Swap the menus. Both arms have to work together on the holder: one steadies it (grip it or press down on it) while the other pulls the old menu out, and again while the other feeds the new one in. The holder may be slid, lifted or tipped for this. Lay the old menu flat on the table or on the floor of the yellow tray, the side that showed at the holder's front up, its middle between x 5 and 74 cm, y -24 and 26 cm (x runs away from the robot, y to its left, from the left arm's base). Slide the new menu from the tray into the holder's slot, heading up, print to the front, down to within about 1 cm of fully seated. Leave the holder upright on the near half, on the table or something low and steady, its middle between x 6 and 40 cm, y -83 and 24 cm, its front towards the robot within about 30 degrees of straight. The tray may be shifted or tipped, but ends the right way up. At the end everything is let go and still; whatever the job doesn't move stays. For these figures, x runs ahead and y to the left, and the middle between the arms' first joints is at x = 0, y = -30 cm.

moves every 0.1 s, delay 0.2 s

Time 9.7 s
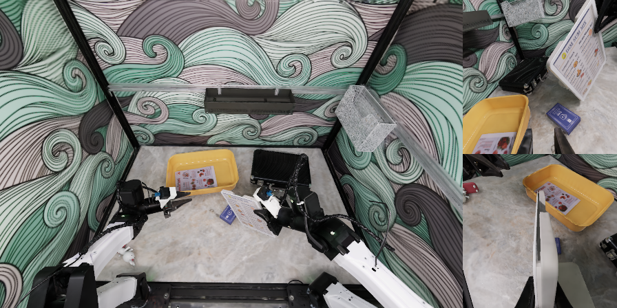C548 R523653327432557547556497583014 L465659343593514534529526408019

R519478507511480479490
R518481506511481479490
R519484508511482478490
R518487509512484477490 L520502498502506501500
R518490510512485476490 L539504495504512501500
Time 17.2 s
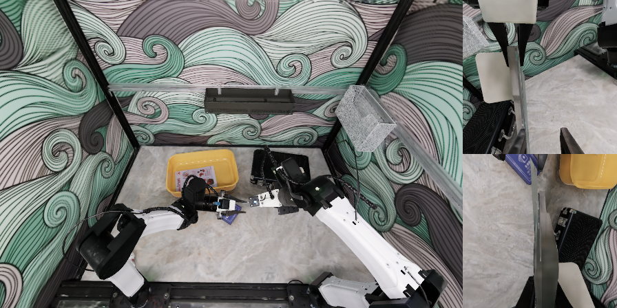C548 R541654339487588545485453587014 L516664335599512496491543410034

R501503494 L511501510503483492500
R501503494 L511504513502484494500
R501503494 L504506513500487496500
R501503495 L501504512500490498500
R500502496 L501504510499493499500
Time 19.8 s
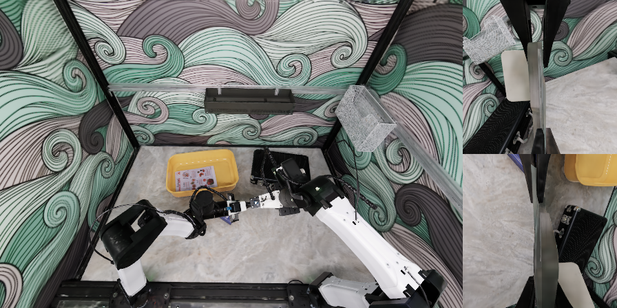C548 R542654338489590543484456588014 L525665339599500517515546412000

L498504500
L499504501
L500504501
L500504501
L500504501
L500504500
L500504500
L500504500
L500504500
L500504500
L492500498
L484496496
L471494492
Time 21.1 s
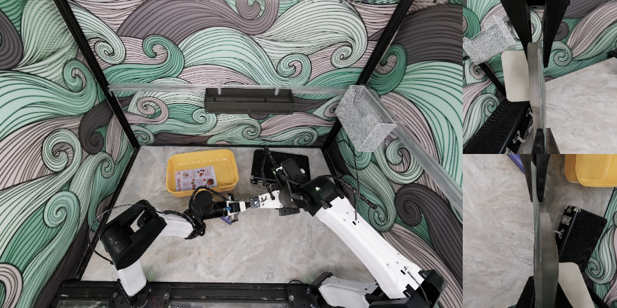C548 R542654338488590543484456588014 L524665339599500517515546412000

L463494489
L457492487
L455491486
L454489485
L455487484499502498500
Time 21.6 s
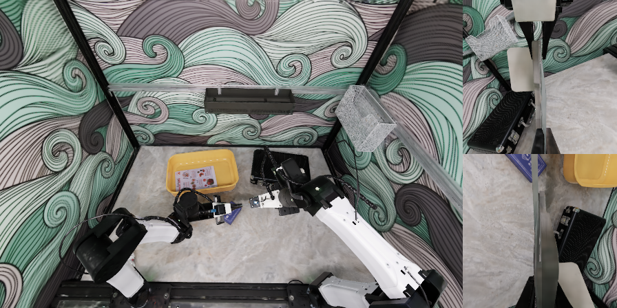C548 R542654338488589543484455588014 L512664336598502519515546413001

L455484483500503497500
R498501499 L456482482501504497500
R498501499 L459480482501505497500
R498501499 L462479482502505496500
L463478482502505496500
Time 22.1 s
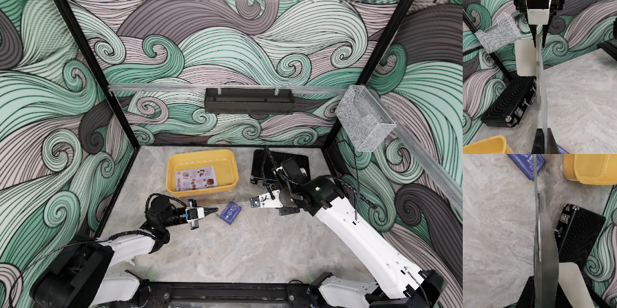C548 R543654338490589544485455588014 L488663332598505521517544412000

L463479482502505496500
R502493499497501507490 L469477482492504496500
R504484500494502515490 L474478482482503496500
R506477500492502521490 L479484488472501495500
R502473498492501525490 L481489496467498495500
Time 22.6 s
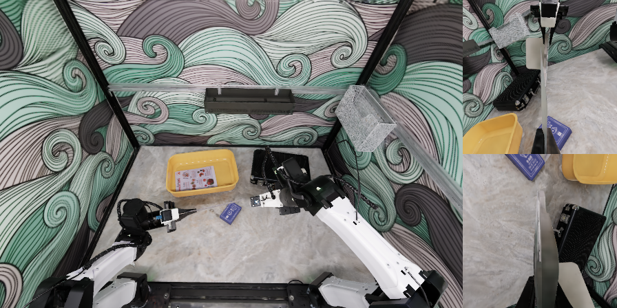C548 R544654339488589543488455589014 L470660329596504527523539411000

R496476495491498527490 L482496503464497495500
R493480493490497528490 L481500505464496495500
R491483493490496529490 L481502506465496495500
R489484495490496530490 L481503506466495495500
R488487497490495531490 L482504505467495495500
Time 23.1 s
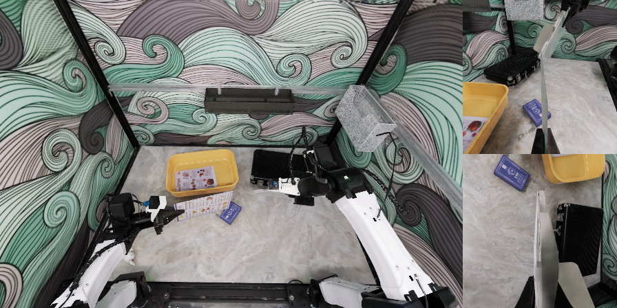C548 R551645341470587540510461592014 L460661331593514533534497406000

R486488499490495532490 L481504504468494495500
R484491501491495533490 L483503505471494497500
R483491501491495534490 L485504506472494498500
R482493502491496535490 L487504506474494498500
R482498502490496536490 L486505509474494499500
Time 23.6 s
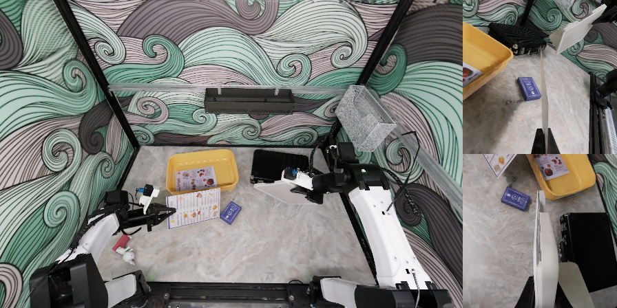C548 R555642342448578535525474593014 L450668334590526534543451424001

R481503502489496537490 L486506510473493499500
R481504504490497538490 L485507512473492499500
R481504506491498539490 L485508511472491499500
R480503507492499540490 L484509512472491499500
R480511508492499541490 L484510513471491499500
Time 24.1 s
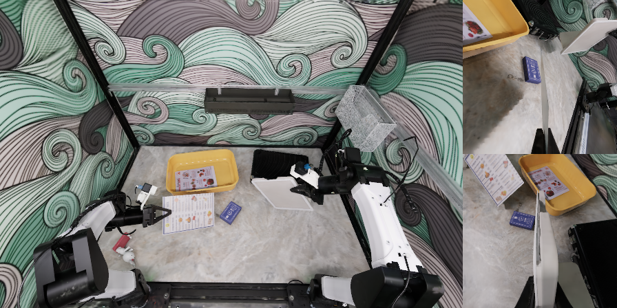C548 R555644343431565531534490594014 L445673334588536530547428449000

R480519509492500542490 L483510514471491499500
R480526510493500541490 L484511513471490500500
R481528511494500540490 L484511513471490500500
R483519511496499537490 L489515511480493500500
R485510510499497534490 L493518511489495501500
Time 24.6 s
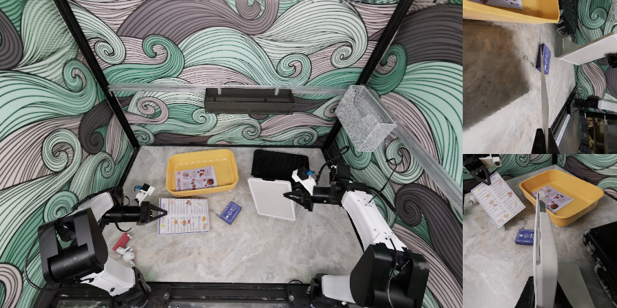C548 R552661347415543532541514590014 L439681336586546522549413490000

R488510512499496526490 L495517510496497501500
R490512512499494521490 L496516511
R491507506500493516490 L496510512502498501500
R491503498500493512490 L497505512503498502500
R491500491499493509490 L497501512503498502500
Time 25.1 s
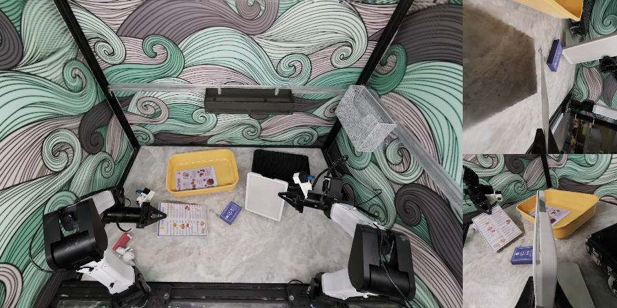C548 R551669353410522537542526587014 L437687336585549517549413506000

R491499489498492508490 L498500512503498501500
R491499488498491508490 L498499512503499501500
R490500487497491508490 L498499511503499501500
R491499487497492508490 L498499510503499501500
R492498487497492507490 L499498509503499501500
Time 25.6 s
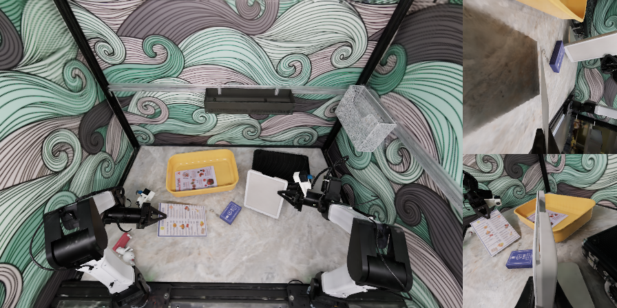C548 R551671356410518539542526587014 L436689336585550518549413507000

R494497488498493506490 L499498508
R496496491499495505490 L499497506
R497495493500496504490 L500498504
R498495495500497503490 L501499502
R498496496500498502490
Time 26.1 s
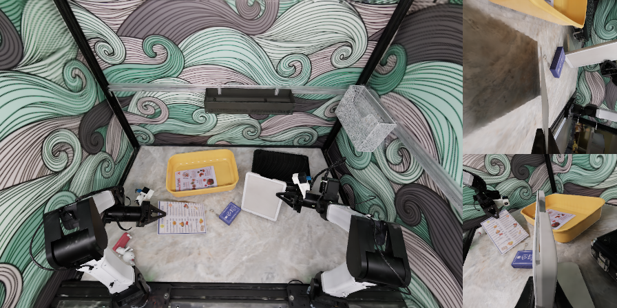C548 R549671354407515534537529588014 L435689339584550520550414506000

R499497498
hold
hold
hold
hold
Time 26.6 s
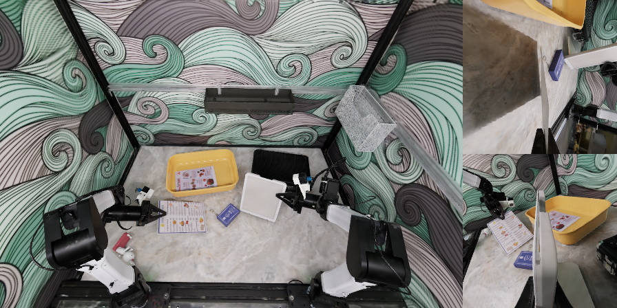C548 R548671353406512532534530589014 L435689339584550520550414505000

L500503499498504500520
L498506498496507501520
L498513497493510506534
L499518493490511511521
L499522490490509516521
L496525490491505519511
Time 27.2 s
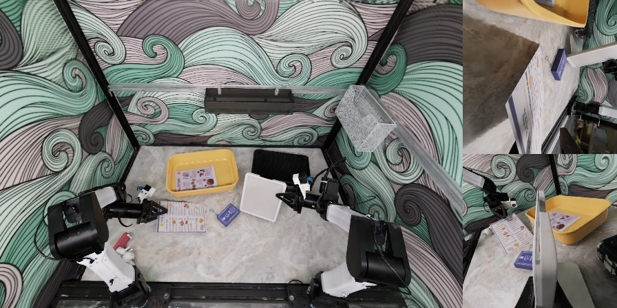C548 R548671353406512532534531589014 L435691341584552515552415503034

L489526491493501520506
L484525492495499520500
L477519493496499520500
L472514494497499519500
L467508494497499518500
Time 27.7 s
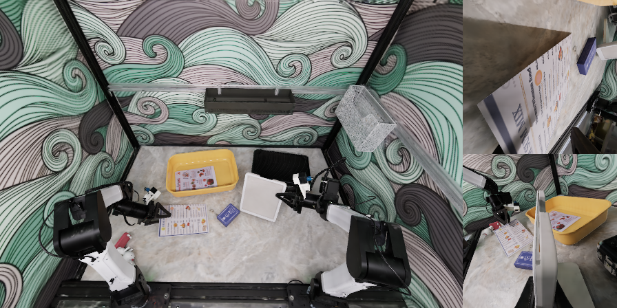C548 R548670353406512532534530589014 L434699339573568505567426505050

L463503494498499518500
L460488495499499519500
L462474494498500520500
L495463494507505518511
L527460493514511515511
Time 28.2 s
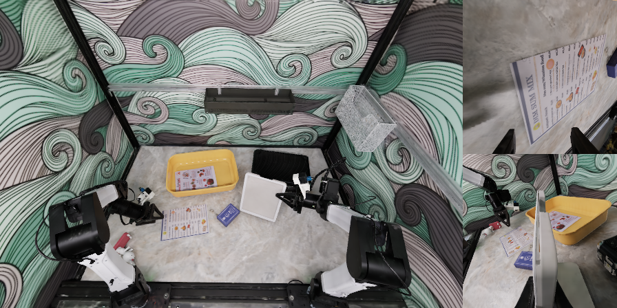C548 R548670353406512532534530589014 L424701339559580505580441506050

L554464490519515512517
L563472494521515510512
L557486500520511509511
L551496506520508508505
L549506512521506508506
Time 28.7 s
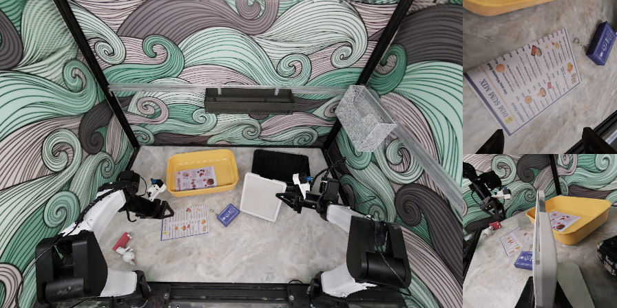C548 R548670353406512532534530589014 L440685337549586514586455475072

L549510516523505508500
L551510520526505507507
L552508524528504506505
L554506527530504505506
L556505529530503504500
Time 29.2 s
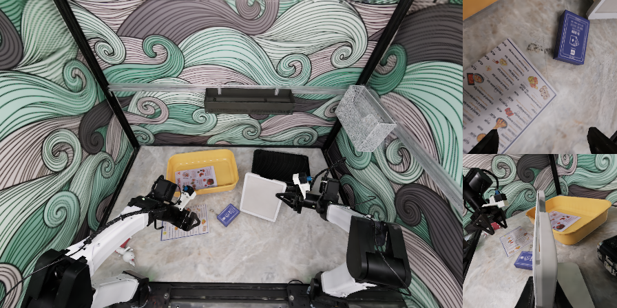C548 R548670353406512532534530589014 L465689333546586521580470448082

L550506529528502503506
L544503528526501502505
L531498527522498501500
L524495525519497500500
L512491523515496498500
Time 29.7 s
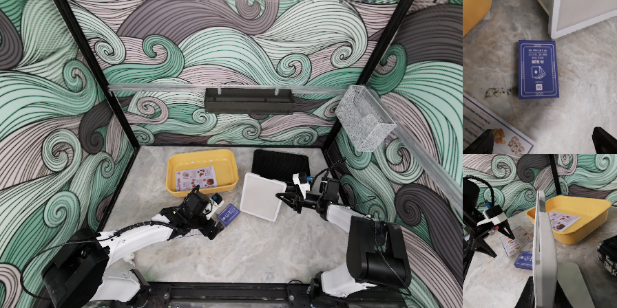C548 R548670353406512532534530589014 L488695335546582535571490430090

L506489521512495498500
L502488518509495497500
L501490515508495498500
L500491514507495498500
L500492513506496498500
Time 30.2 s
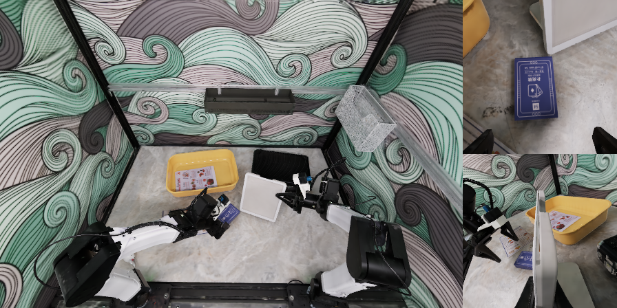C548 R548670353406512532534531589014 L492696337546579541570497429090

L500493510505497498500
L500495507503497499500
L499497504
L499499502
hold
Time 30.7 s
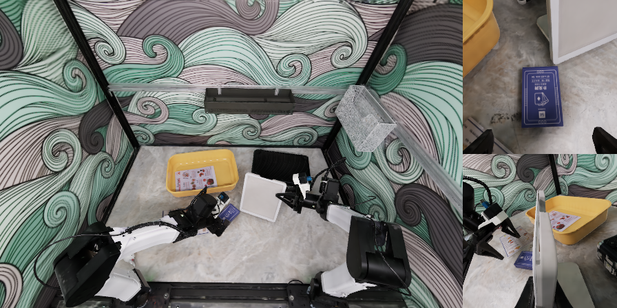C548 R548670353406512532534531589014 L492694340545576547572500431090

hold
hold
L506513504
L512526509500499500500
L512526509
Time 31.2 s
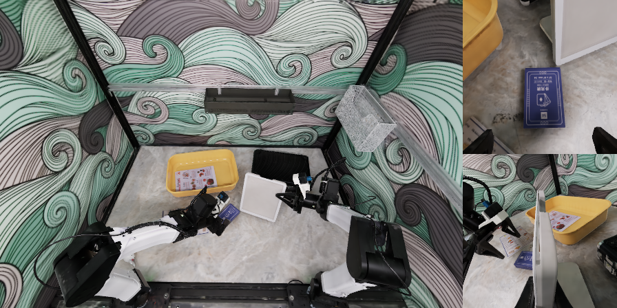C548 R548670353406512532534531589014 L492694341545575548573500432090

L513526510500499499491
L516518511502499498491
L515515511503499498495
L514514510502500498491
L513509510503500497491
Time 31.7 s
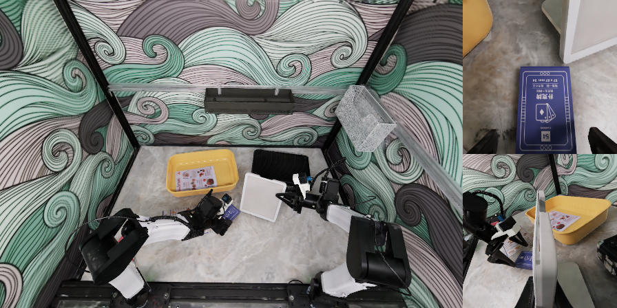C548 R548670353406512532534531589014 L495706344542577547574500433083

L511505509503500497495
L508501506502500498481
L506498503501501499481
L505498502501501499490
L504499502
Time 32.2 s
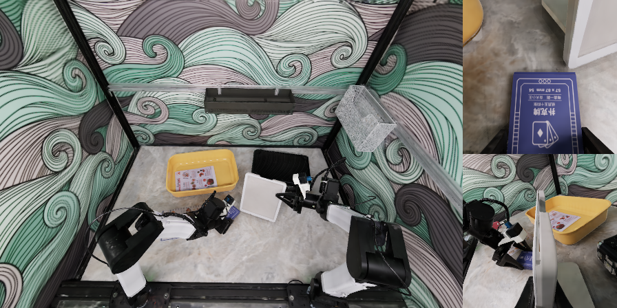C548 R548670353406512532534531589014 L498710346543576548575500434063

L504498501
L504498501
L504498501501501499506
L504498501
L502498496501503499500
L501498492501506499500
L500498490501507499500
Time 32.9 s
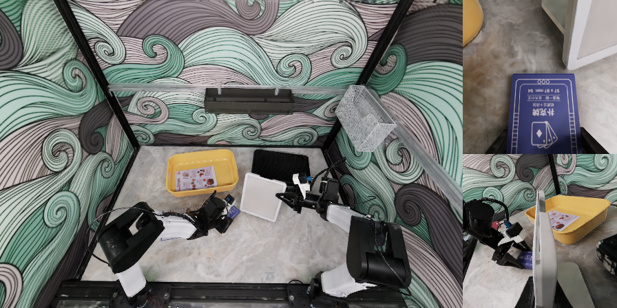C548 R548671353406513532535531589014 L498710347543576548575500434060

L498499487500507500500
L497499485500507500500
L495499483499508500500
L494499483499508500500
L495498486499506500500
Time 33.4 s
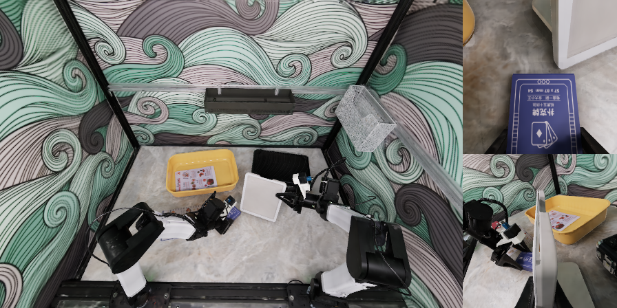C548 R548671353406513532535531589014 L499710345546575547571500430060

L495498489500504500500
L495499491500503500518
L495499492500502500518
L495499493499502500512
L495500492
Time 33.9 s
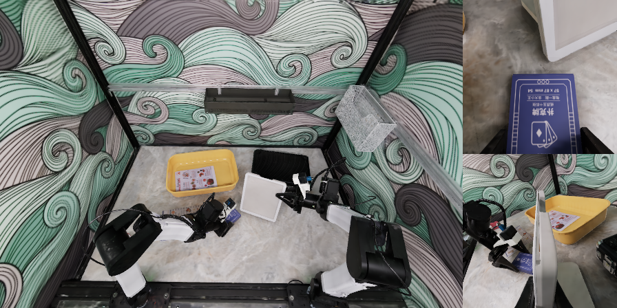C548 R548671353406513532535531589014 L499710343549575545568500427071

L495500493
L496502495
L496503497
L497504498
L497504498
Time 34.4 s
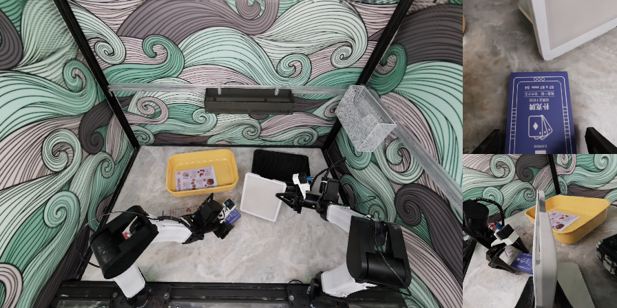C548 R548671353406513532535531589014 L498709342550574544567500425077

L497503499
L498502500
hold
hold
R500503500 L498490498
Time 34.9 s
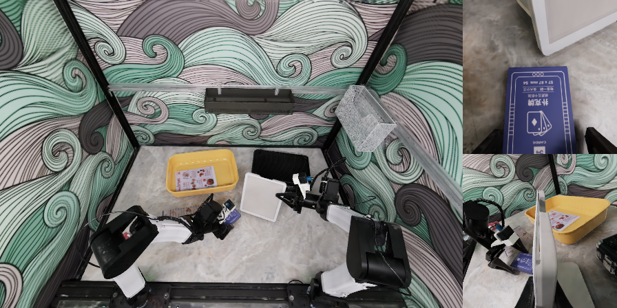C548 R548671353406513532535531589014 L498710341549575543566499425077

R500506500 L495481496
R500507500 L494471495
R500507500 L493469494
R500506501500500500514 L491472492
R501506502500500500514 L491475492
